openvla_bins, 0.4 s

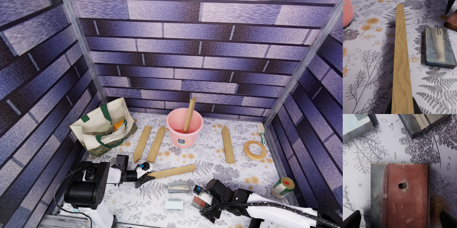R 167 434 785, -36 49 79, 49 -63 61, 92. L -101 333 874, 88 18 44, 21 70 -69, 18. Camera 885, 1 -70 -71

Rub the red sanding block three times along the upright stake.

129 129 128 128 129 127 254 128 128 128 128 128 128 0
